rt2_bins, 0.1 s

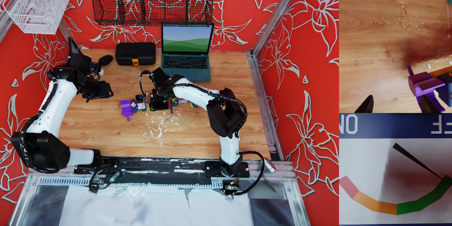R 284 55 83, 1 47 -88, 97 21 12, 33. L 286 262 182, 32 -20 -92, -2 -98 21, 60. Camera -154 -33 869, 46 0 -89, 2 -100 1

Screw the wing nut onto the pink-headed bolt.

0 129 128 128 128 128 128 199 128 128 128 128 128 128 97
